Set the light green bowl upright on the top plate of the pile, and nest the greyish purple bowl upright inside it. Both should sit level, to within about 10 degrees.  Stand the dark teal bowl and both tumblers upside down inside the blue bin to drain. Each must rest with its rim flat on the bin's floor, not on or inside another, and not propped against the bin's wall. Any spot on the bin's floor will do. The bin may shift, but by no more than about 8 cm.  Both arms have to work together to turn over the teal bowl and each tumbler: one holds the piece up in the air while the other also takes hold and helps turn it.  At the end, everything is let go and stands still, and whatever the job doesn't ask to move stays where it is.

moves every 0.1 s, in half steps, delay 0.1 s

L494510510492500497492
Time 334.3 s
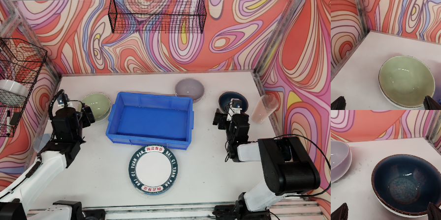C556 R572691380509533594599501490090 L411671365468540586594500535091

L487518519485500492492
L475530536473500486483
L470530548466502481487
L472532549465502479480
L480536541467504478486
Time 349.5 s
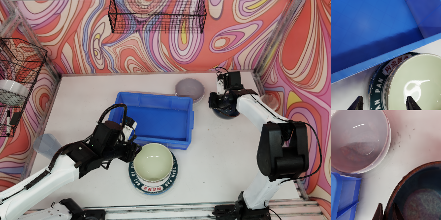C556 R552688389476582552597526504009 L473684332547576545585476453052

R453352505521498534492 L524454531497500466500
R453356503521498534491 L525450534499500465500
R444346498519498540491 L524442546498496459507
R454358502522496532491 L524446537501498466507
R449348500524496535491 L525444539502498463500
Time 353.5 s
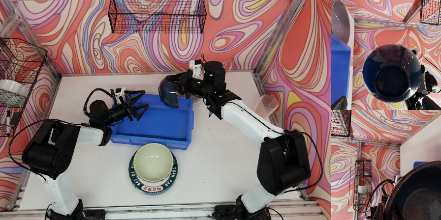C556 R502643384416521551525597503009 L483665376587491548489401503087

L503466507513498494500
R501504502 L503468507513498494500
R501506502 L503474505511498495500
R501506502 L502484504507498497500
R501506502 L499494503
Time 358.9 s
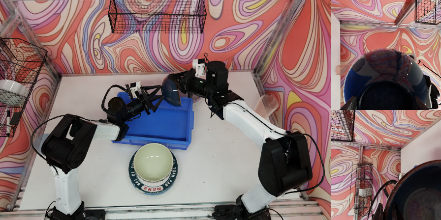C556 R504643386418519554524597502009 L499660381585484550483402498063

R510494493494492547492 L504480489497502546490
R508494494495492549492 L502478490497502548490
R505498496496492546492 L500486491495502545490
R500502496495492540492 L499492489494502538490
R494502492496492529540 L498496487495502527490
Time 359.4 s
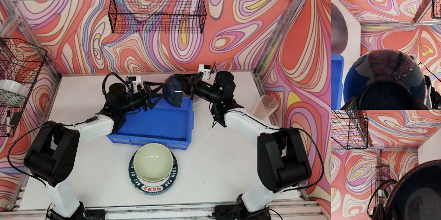C556 R509643386416499554498600499009 L500658382586508550508400502063

R489496490500492518540 L499496485498502514490
R489498492502496508535 L499494485502502508490
R496512502501502502508 L495486489504502505490
R496516502 L497488488504502505490
R496518502 L497488490504502505490
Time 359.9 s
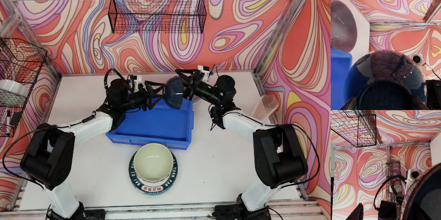C556 R509640385414490551487599497054 L500659381585516550515401505064

R496518502 L497488490506502504490
R497518504 L497488490
R525520501 L498486492
R553524499 L501486493
R579530498497504493500 L497488493504504505490
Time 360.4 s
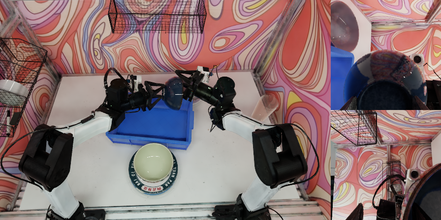C556 R508641384413489549487599498055 L500659380585518549518402505063

R605528505497510488500 L486486498505502506490
R622522510496516487500 L473480504507502510490
R603516517497520488500 L472468511510498506490
R599524517497524479500 L463466511512502516490
R603532517495528471500 L454474511510504526490
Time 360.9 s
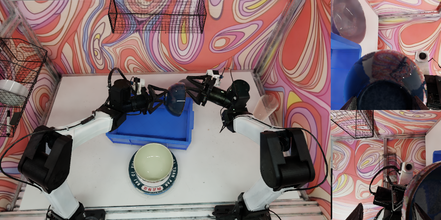C556 R519644379410492543491600499055 L502662377586526544526404505063

R611542518492532464505 L444482509511506537490
R613548519489536459505 L435490509509506542490
R603560517486534456506 L434494505509506547490
R601564516484532452500 L435496503508508549490
R608564512485534450500 L432498502509508551490
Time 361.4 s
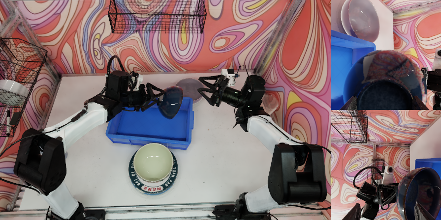C556 R532645379414506550509600503061 L497662376580545539549413499063

R614566507483534446500 L429502501507506552490
R621570502483536442505 L428510502505506553490
R627572497483536437505 L425518501504506554490
R631576490482536435506 L426526502502506555490
R632576483481536434500 L427534504498504556490
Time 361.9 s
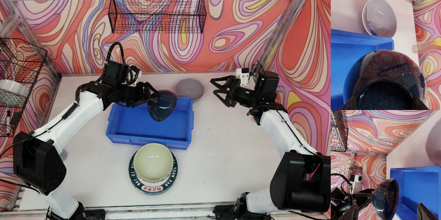C556 R547650380425528560535594501067 L489660373567565536573432488063

R632574479481534432505 L427544504496504557490
R632570474481534432500 L427550504495504560490
R636566473481534432505 L425552501494504561490
R638564469481534432500 L428548499495504560490
R639560466480532430505 L430544498495504560490
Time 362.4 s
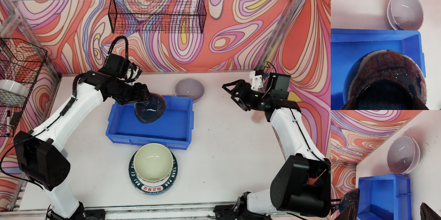C556 R564658380446550568563577493075 L480662372545582535589460480063

R640558464480532430500 L428542499495504560490
R639554462480532430505 L427542500496502562490
R642552458481532432500 L425542501496502562490
R643554456481532432505 L435540503494498547490
R643556451479534433500 L445534506494494534490
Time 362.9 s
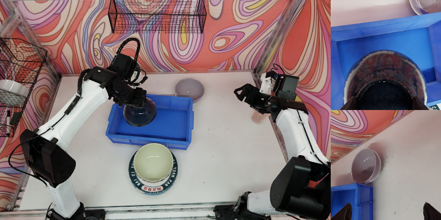C556 R581664379474563573584552485082 L474664370521591535595489471063

R614554452478528449500 L455528508494492520490
R611550453478528450500 L462526509494490516490
R607544455479528452500 L467524509493490512490
R609544454480528454500 L467524509493490512490
R594536455482524462500 L471522509494490510490
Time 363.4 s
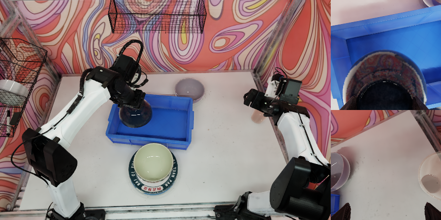C556 R594669378498568573593529476084 L471666370514593534595497470063

R587532456482524467506 L478516506496492506490
R582530454483522468506 L482506504499494503490
R579530453482524471500 L490500503
R577532452483524473500
R575528453482522476500
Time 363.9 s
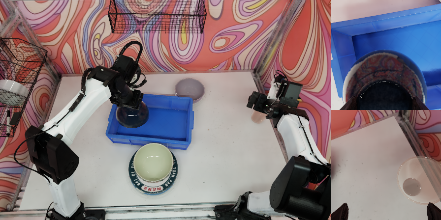C556 R600671377510568573595516472089 L468668371509594533596500473063

R573528454482522476500
R573526454482522476500
R571530453481522478500
R563530452481522483500
R559528452481520484500
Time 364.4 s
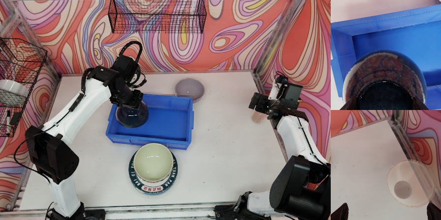C556 R604671377516566573595509471089 L468668371509594533596500473063

R553530453481520487500
R553528453481518489500
R551526453481518489500
R551526453481518489500
R541526456482516491500
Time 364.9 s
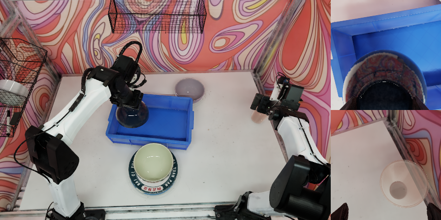C556 R607672376520566572595506468089 L468668371509594533596500474063

R524520466484512494500
R511516477488508497500
R505510487493504499500
R504504494
R501500497
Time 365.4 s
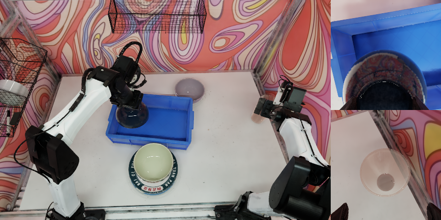C556 R611675371527570566593500462089 L468669371509594532596500474063

R500500500
hold
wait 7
R502510514 L504516503504500500490
R504522527 L506532504510500497490
R508536540 L510556506513500496490
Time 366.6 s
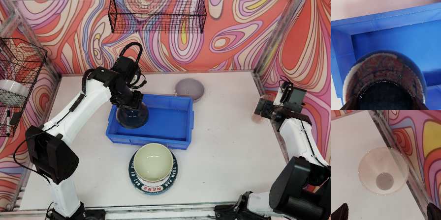C556 R612675371527570566593500462089 L468671370509594532596500473063

R512554552 L511564514520498495490
R511548546 L517546525522498494490
R512540548 L519544531522500494490
R513530551 L519546535522500494490
R513526549 L514544529518498496490
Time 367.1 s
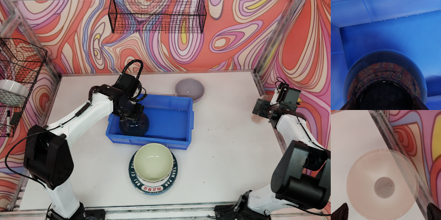C556 R614684377526572564593500462089 L468686369510594534596499474063

R513526551 L509538524514498498490
R514518553 L510530526513498498490
R513508551506500499500 L510524526513500498490
R510506544506500499500 L508526521509500500490
R507498532 L506528517505500502490
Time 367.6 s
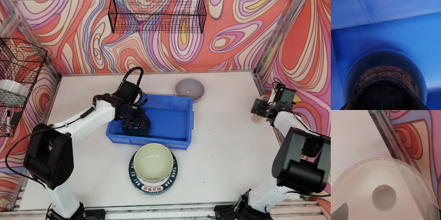C556 R616691382526572564593500462089 L469694370512592538596498474063

R503496525 L505526515
R502496523504500500495 L504526513
R501498521504500500495 L503528512
R501498521503500501460 L503528510502500504520
R501498520503500501460 L503524510502500504520
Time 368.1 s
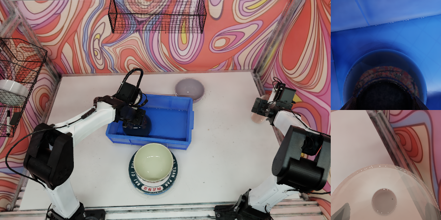C556 R616691384527571565593500462081 L469695371513591540596498474064

R501500515502502499460 L503522510502500504518
R500500509500502500460 L498528501496500506500
R498500505500500500460 L496530495495500507500
L495532494493500508500
R496478500501500502490 L495514489493500508500
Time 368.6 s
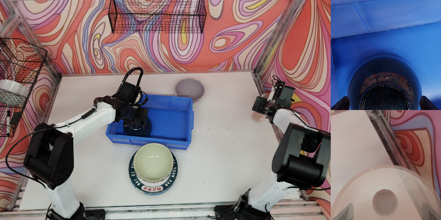C556 R617691386527571565592500462077 L470695373514589543597498474082

R490458498500500504490 L496492487494500505500
R457434498503496516490 L496446478496498495500
R428414497507492528490 L493406472497496484500
R405414492510490535490 L495396471500492471500
R399416489512488539490 L500398473503490461500
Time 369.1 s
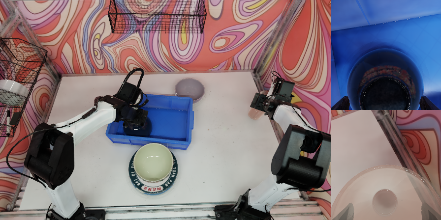C556 R611685387521573565593507463077 L469693370513591540597497474082

R412434487509490538490 L499424476501490460500
R413444486507490539490 L499456474496490460500
R410444488507490539490 L501470475495492458500
R413440489510490535490 L506468480497492457500
R410430492513490536490 L509454487503492454500
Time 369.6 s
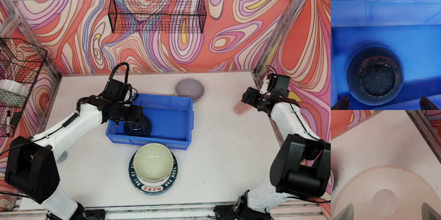C556 R594678386501574568590528468077 L468684366528587541596478481082

R412426491514490538490 L513444489506492453500
R417430493513490536490 L514446491507494454500
R413430491514490538490 L514446491506494453500
R409430490513490540490 L514446491505492451500
R413432491514490538490 L511448490504494454500
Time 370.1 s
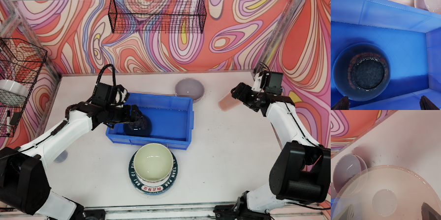C556 R578671386483569570584548473077 L468680363544579544590457488082

R411434490514488538490 L511444490506494453505
R409434490515488540490 L514440491508494452505
R414438492516488537490 L514442491509494454500
R412440491516488539490 L514440491509494454500
R410444488515488540490 L513438494510494451500
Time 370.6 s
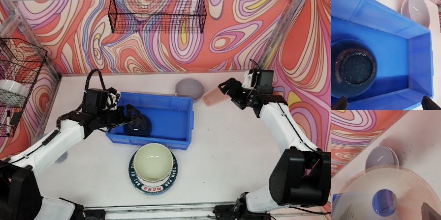C556 R562665386465561571572566479077 L468676361557567547578438495086

R414448488514490538490 L511440495509496454500
R413446489516490539490 L511438495509496454500
R412442491517490541490 L513434496510496451500
R418442491518490538490 L513436496511496455500
R416438491518490538490 L514434498511496453500
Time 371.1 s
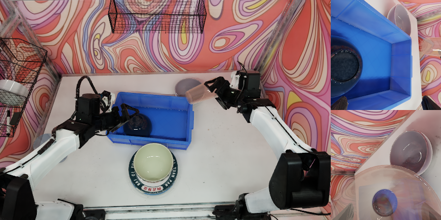C556 R545661386450551570557580483077 L469672359567553552562422500086

R414438492519490540490 L515430499512494452500
R419440492518490538490 L513430500513494454500
R416442491519490540490 L514428502513494454500
R417444493520490541490 L516424506515496453500
R422452495518490538490 L516426506514496456500
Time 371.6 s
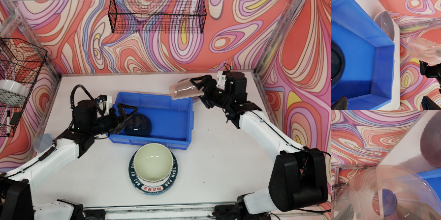C556 R527655385437535569539591489077 L471668359573537557542409504086

R424454499516490537490 L521424508515496453500
R431456500516492534490 L525424510514496451500
R446458499517494530490 L525432510513496458500
R463462498516498524490 L527440516512496456500
R480464501514500520490 L525440519511494459500
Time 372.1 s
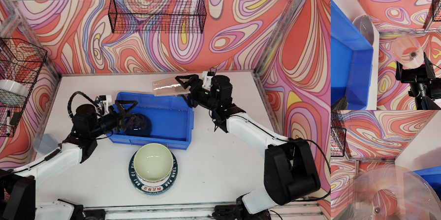C556 R512652384427520566521598494077 L474661361576517562519402504086

R485468501514500515490 L523444520511492459500
R493476499511502510490 L515448513512494470500
R497482499512502506490 L510448511514494473500
R503484496511502504490 L509452509513496476500
R505486497510502502490 L511458508511496477500
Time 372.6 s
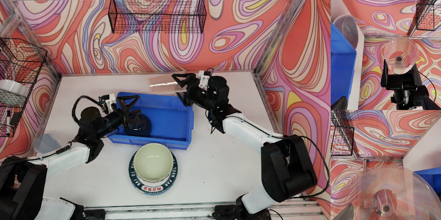C556 R509649385426513565514599496077 L478657364575503566501400503086

R505488497510502502490 L511462508509496478500
R505488497509502500490 L511460508509496478500
R504488498509502500490 L511458508509496478500
R504486498507500501490 L508462507511498481500
R503488496507500501490 L504462505511498486500
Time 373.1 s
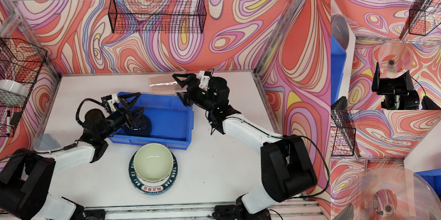C556 R509649385426512566513599497077 L480656366573496568491401504086

R501490497 L501462502511500490500
R501492497 L500464500512500492500
R501490497 L502466499513502494500
R501492497 L502466499513502494500
R501492497 L502472499510502497500
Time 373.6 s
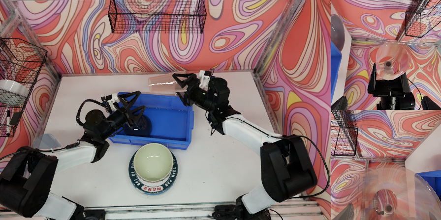C556 R509649385426510567513599499077 L480654367572492569487401502086

R501492497 L502480499508502498500
R501494497 L502486499
R502494499 L502490499
L502494499
hold
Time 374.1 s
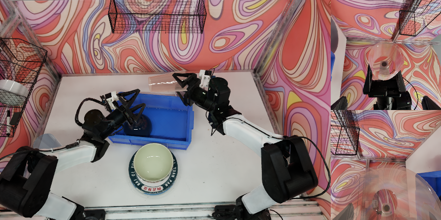C556 R509648384426510567513599500077 L480651367572488569485401498086

hold
hold
hold
L511500513
L522498527500498500500
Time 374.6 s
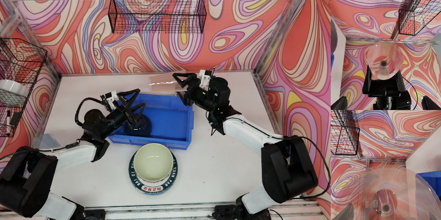C556 R509648384426510567513599500077 L480651367572488568485401498086

L541498549
L554504561495498498500
L537510549493496499500
L531514545491494500500
L529518546489494501500
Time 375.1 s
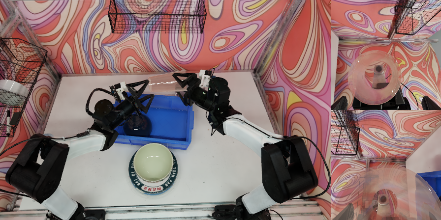C556 R509648384426510567513599500077 L489647375573484566483402495086

L529518546489494501500
L523524538489494501500
L510524522489494501496
L502524514489494501500
L501522511489496501500
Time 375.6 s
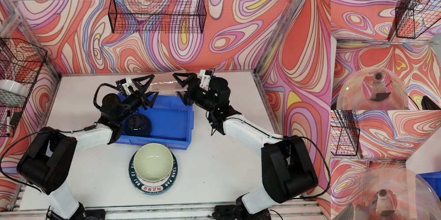C556 R509647385426510567513599500077 L493646380573484567483402495084

L500520509491496500500
L500520509491496500500
L500520509491496500500
L499518507492496502460
L500514504494498501460
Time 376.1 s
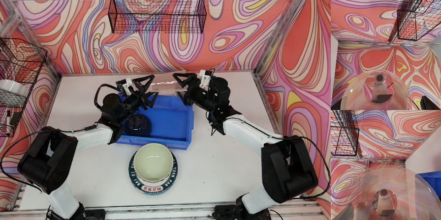C556 R509648384426510567513599500077 L493648381572486568483401497074

L499502503497498499460
L498500501500498500460
L498500501500498500460
L498500501500498500460
R500502500499500507490 L498498501499498507490
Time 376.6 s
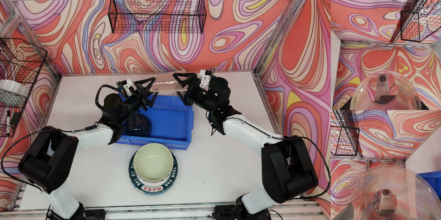C556 R509648384426510567513599500077 L493649381572487569483401498064

R500504500498500514490 L498496501498498514490
R497508499498498528490 L498492501498498528490
R497510499499498540490 L495488498498498541490
R493512499499498549490 L492488497499498549490
R492512497500496551490 L492486497498498552490
R492508497500498547490 L491488495498498547490
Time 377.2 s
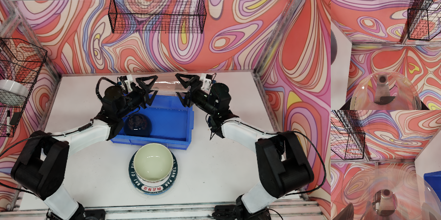C556 R510649385426499568496600498077 L494647382572501569500400501064

R493506495500498542490 L492488493500500542490
R494502492503498530514 L493492490500500529490
R493500490502498519514 L493496490501500520490
R496500491503498512513 L493498490502500513490
R496506491502498508500 L495492489503502507490
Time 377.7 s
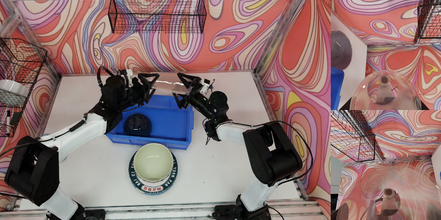C556 R510649386427486567478598497089 L494646383570515570518402503064

R494508492501498506500 L495494489503502507490
R494510492 L495496489503502507490
R516514477 L496496491503502505490
R537516462 L497496493
R563522456500502496500 L498496496503504507490
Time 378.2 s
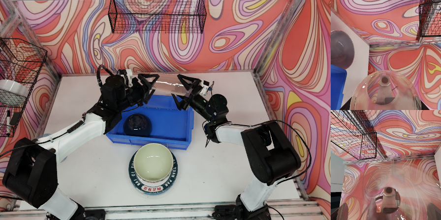C556 R510651383427483566475597497090 L494647382570518569522402503064

R580514459500502491500 L502488499507506510490
R584510466503502488500 L504482500510506511490
R580510504506500475492 L505486502511508519490
R572516539507500463492 L505494502511512528490
R548522544502498463495 L505496502508510525490
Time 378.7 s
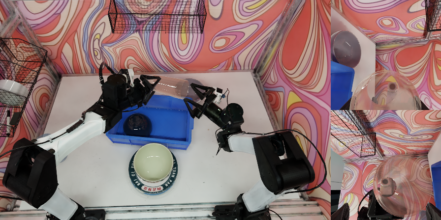C556 R524653377426486566480598500085 L494649381570524567532405501064

R533534551497494457495 L511490504512514530490
R529556555489494450495 L513494505512514534490
R531568560487494444493 L515500508513516540490
R537582562483498442500 L516512510512518543490
R534598552480498439494 L519526507509518547490
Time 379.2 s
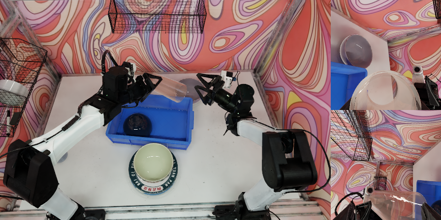C556 R531650389424497565505599511075 L494647381568536564553415492064

R531602545479496437500 L518534505507518548490
R532600538479496437494 L518532505508518549490
R533598533480496439500 L517528507508518549490
R534598526480498439494 L517526507508516549490
R535598523480500436500 L514526506507516548490
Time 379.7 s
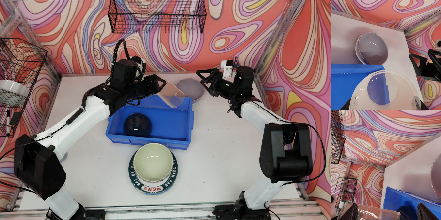C556 R535657400427522565538592512066 L497651381560553560575436480064

R536596520480500436495 L513530505507516548490
R537592518482500435500 L512532506507516548490
R538592515480500436495 L511532508508514549490
R539590512480500436500 L511532510506514550490
R536588510480498436494 L511530510506514550490
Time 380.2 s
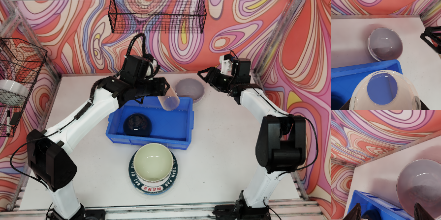C556 R541665408440544567568572512059 L499654381548566558588464468064

R533586509482498435500 L509530509506514550490
R527574496481498451500 L503528507504508536490
R528570493481498456500 L501530506503508534490
R531566494480498459500 L502528508504506531490
R528560498483498459500 L507524510505506529490
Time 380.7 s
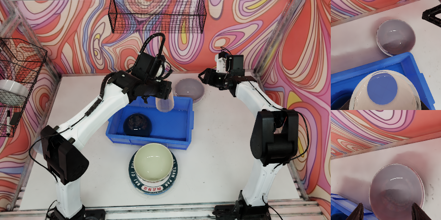C556 R544672413456559567586549513054 L499656381535575557591489459064

R523554491481498469500 L509520509503504521490
R520552486481498474493 L506518508501500511490
R518548487481500474493 L503514512
R519548489483500473500 L506514513
R517550490483500473500 L508512512
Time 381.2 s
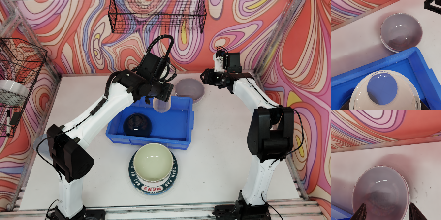C556 R547675416466565568593535513048 L499657381528577557590500455064

R519552489481498474500 L509512514
R518548487481500478500 L508510512
R516542483481500483500 L508504507
R513538476481500489500 L505498506
R511536477480498492500 L504492505
